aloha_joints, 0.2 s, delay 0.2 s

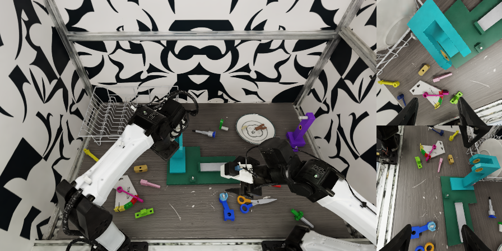R joints 44 58 64 -52 -21 -39, 163 -66 264, 23 70 -68, 97 -8 24, 64. L joints -33 92 99 -82 -12 7, 283 151 246, 30 3 -95, -60 -77 -22, 50. Camera -125 73 887, 63 -2 -78, -1 -100 1
[-0.577, 1.599, 1.735, -1.433, -0.211, 0.121, 0.55, 0.765, 1.020, 1.116, -0.899, -0.365, -0.682, 0.71]

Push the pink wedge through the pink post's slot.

[-0.400, 1.380, 1.297, -1.295, -0.096, 0.974, 0.44, 0.765, 1.020, 1.116, -0.899, -0.365, -0.683, 0.71]
